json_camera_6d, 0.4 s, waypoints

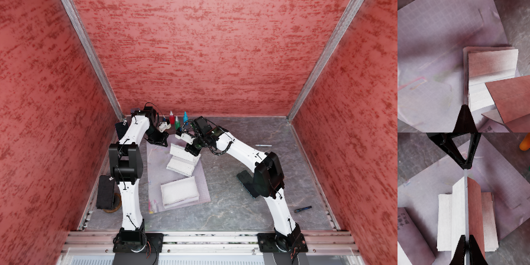R -59 84 905, -58 34 74, 38 -69 61, 3. L -178 67 963, 38 55 74, 87 6 -49, 0. Camera 891, 1 -63 -77
{"right": {"position": [-0.059, 0.084, 0.905], "rotation": [-0.723, -0.636, -0.269, 0.382, -0.693, 0.611], "gripper": 0.003}, "left": {"position": [-0.178, 0.067, 0.963], "rotation": [0.316, -0.833, 0.455, 0.870, 0.062, -0.490], "gripper": 0.000}}

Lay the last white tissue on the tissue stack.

{"right": {"position": [-0.059, 0.093, 0.915], "rotation": [-0.723, -0.638, -0.264, 0.388, -0.692, 0.608], "gripper": 0.000}, "left": {"position": [-0.178, 0.068, 0.963], "rotation": [0.314, -0.828, 0.465, 0.871, 0.056, -0.489], "gripper": 0.000}}
